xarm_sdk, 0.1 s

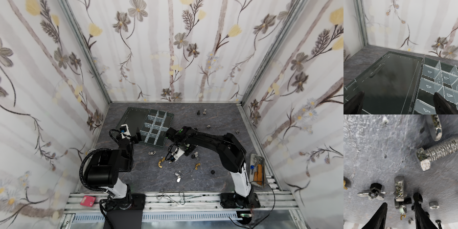R 280 -37 56, 19 -24 -95, 78 63 0, 36. L 377 323 132, 98 10 -16, 12 -98 12, 93. Camera -125 80 907, 63 -2 -77, -1 -100 2
right.set_servo_cartesian([280.1, -36.8, 56.2, -179.9, 18.0, 128.9])
right.set_gripper_position(328)
left.set_servo_cartesian([376.7, 322.7, 132.2, 142.8, -78.2, 43.6])
left.set_gripper_position(850)

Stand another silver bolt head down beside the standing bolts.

right.set_servo_cartesian([279.5, -37.9, 52.7, -179.4, 17.8, 129.0])
right.set_gripper_position(322)
left.set_servo_cartesian([376.8, 322.8, 132.4, 142.7, -78.3, 43.7])
